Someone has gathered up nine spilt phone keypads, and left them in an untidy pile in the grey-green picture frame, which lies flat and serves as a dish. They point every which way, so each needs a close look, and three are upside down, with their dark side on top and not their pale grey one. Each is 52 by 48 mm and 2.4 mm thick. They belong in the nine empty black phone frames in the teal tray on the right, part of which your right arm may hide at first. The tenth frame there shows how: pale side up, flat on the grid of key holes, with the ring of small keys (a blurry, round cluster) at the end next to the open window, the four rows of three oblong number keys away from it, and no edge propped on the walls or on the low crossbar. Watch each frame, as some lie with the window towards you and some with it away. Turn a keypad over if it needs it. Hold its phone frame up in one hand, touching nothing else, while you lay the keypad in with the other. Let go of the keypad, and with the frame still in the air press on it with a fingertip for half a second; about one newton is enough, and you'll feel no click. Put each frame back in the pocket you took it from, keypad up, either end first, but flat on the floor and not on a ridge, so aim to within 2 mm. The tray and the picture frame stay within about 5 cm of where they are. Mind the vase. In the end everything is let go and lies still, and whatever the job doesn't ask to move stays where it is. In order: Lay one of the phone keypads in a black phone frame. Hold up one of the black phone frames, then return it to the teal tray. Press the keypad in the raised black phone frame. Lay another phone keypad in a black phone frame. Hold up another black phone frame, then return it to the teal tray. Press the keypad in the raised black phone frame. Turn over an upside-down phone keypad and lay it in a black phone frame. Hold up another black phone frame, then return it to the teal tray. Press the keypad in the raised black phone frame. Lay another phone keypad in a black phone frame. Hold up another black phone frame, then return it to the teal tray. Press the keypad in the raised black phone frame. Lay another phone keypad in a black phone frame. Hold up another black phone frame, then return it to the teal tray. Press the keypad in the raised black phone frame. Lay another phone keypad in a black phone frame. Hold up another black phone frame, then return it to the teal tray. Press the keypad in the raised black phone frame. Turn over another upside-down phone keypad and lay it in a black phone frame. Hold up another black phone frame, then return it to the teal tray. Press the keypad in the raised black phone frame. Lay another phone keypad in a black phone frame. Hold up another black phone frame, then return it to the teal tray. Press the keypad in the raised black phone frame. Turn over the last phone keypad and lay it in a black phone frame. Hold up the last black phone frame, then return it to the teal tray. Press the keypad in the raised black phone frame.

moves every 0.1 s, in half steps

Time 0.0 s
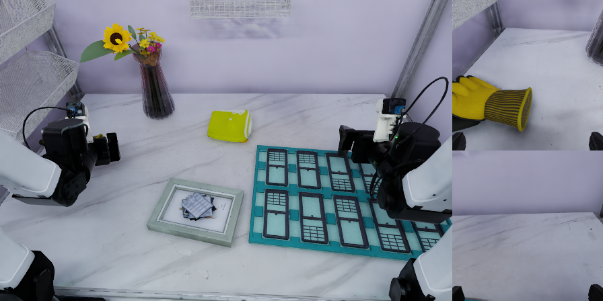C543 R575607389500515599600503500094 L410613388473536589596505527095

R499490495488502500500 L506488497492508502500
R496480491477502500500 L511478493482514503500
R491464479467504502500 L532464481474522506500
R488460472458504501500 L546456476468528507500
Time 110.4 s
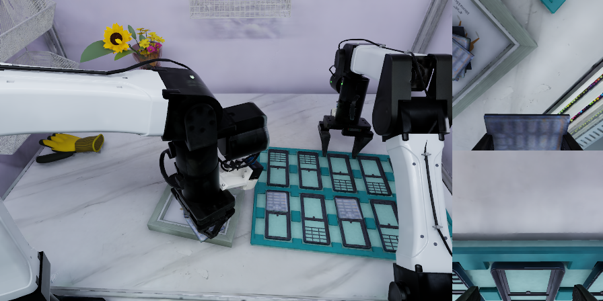C543 R568636389495595471599501487070 L488608324496600497561500421051

R502524497
R502524497
R501520498
R501516498
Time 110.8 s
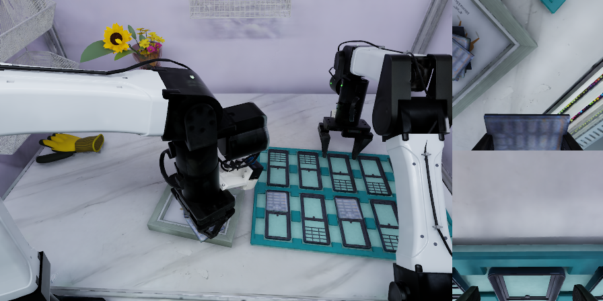C543 R568637389495595471599501487070 L488608324496600497561500421051

R501516498
R501516498
R501516498
R499514497
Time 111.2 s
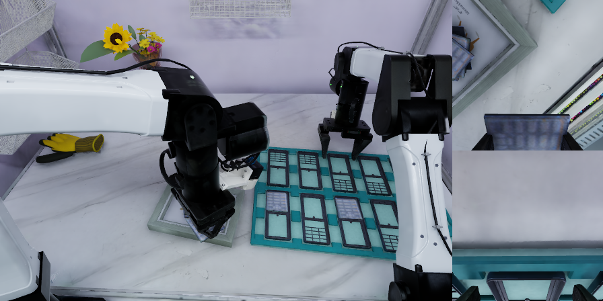C543 R569638389495595470599501487070 L488608324496600497561500421051

R499510497
hold
hold
hold
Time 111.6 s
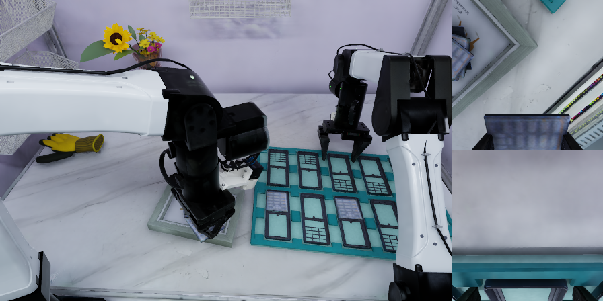C543 R569639388495595470599501487070 L488608324496600497561500421051

R500498500497500501478 L501500498500512500500
R500498500497500501478 L506502497500524500500
R500498500499500502480 L510504494500536500500
R500496500500500500487 L515506495500544500500
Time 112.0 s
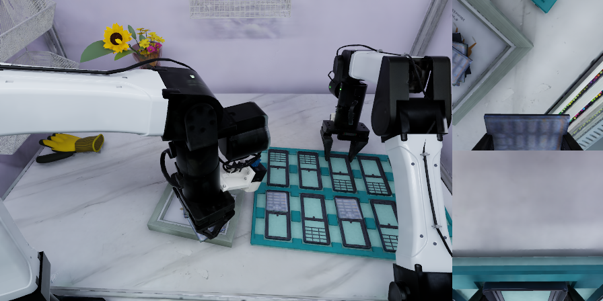C543 R569639388495595469599501487054 L489607324497600498552500415051

R500490500500500500487 L519510495501552503500
R500484500500500500487 L524516495501558503500
R500470500 L526522494500560504500
R500458500 L524530495499562506500
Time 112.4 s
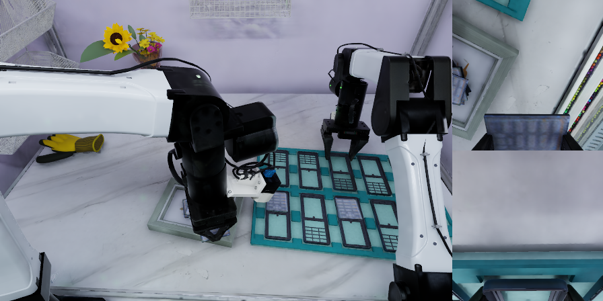C543 R569638389495595470599501487054 L492607322497600499529500404051

R500446500504500500490 L523532497499562506500
R499440497509500501490 L523532500499562506500
R481440485507502500490 L521530503499560506500
R465432477509502501490 L519530504499556506500
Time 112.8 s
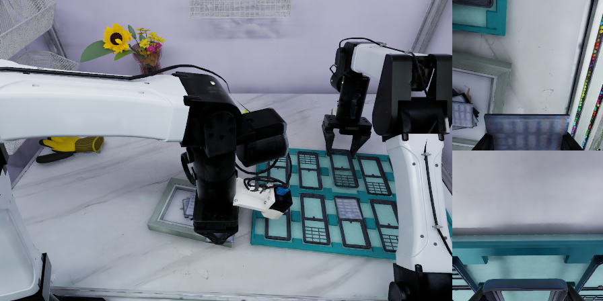C543 R568634388495595470599501486054 L495609322497600500501500400051

R440434463506504501490 L511528504500550504500
R423444458506504501490 L507526504500544504500
R422458462506506501490 L504524505500536504500
R420468466508508502490 L501524503499524506500
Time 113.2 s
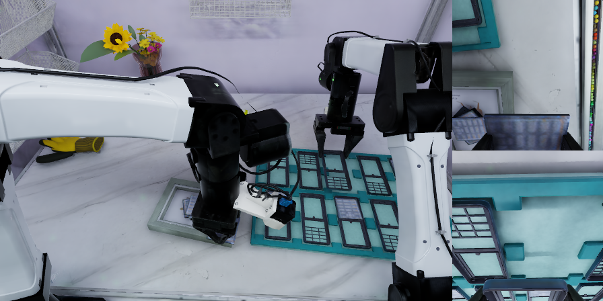C543 R559629380496595468599499487054 L497610322498600501481501402051

R421472469508510502490 L499524502498514508500
R419474465510510503490 L499524502498508508500
R413474464510510503490 L499524502498504508500
R409474462509510505490 L499522502499502506500
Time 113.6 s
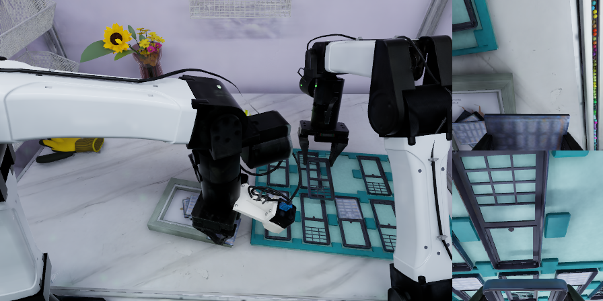C543 R548628373497594467599498485054 L497611322497600501477500403051

R410474464510512506490 L499518502
R412476461509512505490 L499510502
R413478459509512505490 L497506501
R413478459509512505490 L497506498
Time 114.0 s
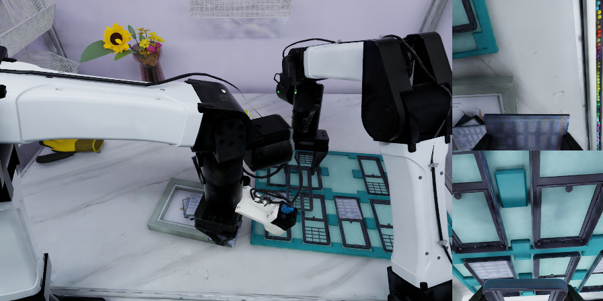C543 R535628366497594467598497483054 L497612323496600501476500403051

R411480458508512507490 L497504498
R412480456508512507490 L497504498
R412480456508512507490 L496504500
R413480455508514507490 L497504498
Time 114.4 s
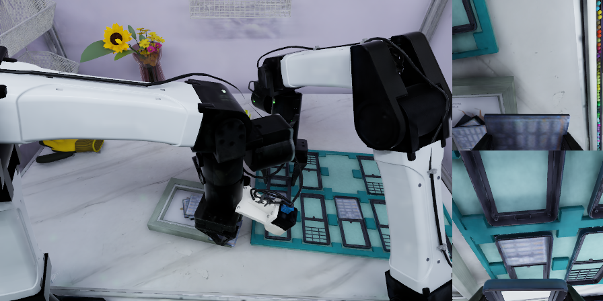C543 R522628358497594467598497481054 L497612323496600501476500403051

R413478455508514507490 L497504498
R419478456505514507490 L497504498
R439478470505512507490 L497502501
R449480473505510507490 L498502499
